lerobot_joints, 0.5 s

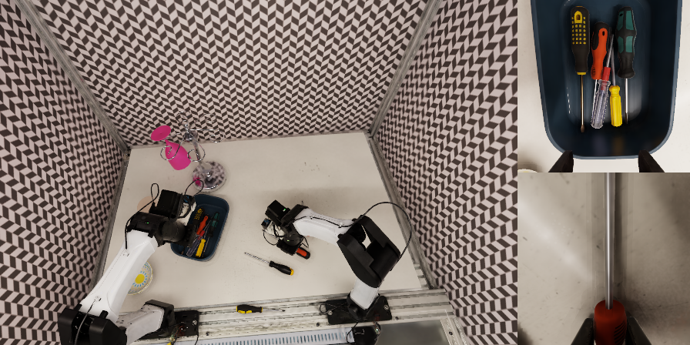R joints 40 101 58 -46 0 -13, 224 -118 14, 1 -1 -100, 80 -60 1, 21. L joints -17 70 59 -61 1 3, 244 229 145, 26 -10 -96, -33 -94 1, 48. Camera -93 -8 993, 55 -1 -84, -7 -100 -3
{"right_j1.pos": 40.4, "right_j2.pos": 101.0, "right_j3.pos": 57.9, "right_j4.pos": -46.4, "right_j5.pos": 0.4, "right_j6.pos": -12.9, "right_grip.pos": 23, "left_j1.pos": -16.7, "left_j2.pos": 70.5, "left_j3.pos": 58.7, "left_j4.pos": -61.4, "left_j5.pos": 1.2, "left_j6.pos": 2.6, "left_grip.pos": 54}

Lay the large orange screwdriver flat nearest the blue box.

{"right_j1.pos": 41.7, "right_j2.pos": 103.1, "right_j3.pos": 71.6, "right_j4.pos": -58.1, "right_j5.pos": 0.3, "right_j6.pos": -1.2, "right_grip.pos": 0, "left_j1.pos": -16.7, "left_j2.pos": 70.5, "left_j3.pos": 58.7, "left_j4.pos": -61.4, "left_j5.pos": 1.2, "left_j6.pos": 2.6, "left_grip.pos": 55}
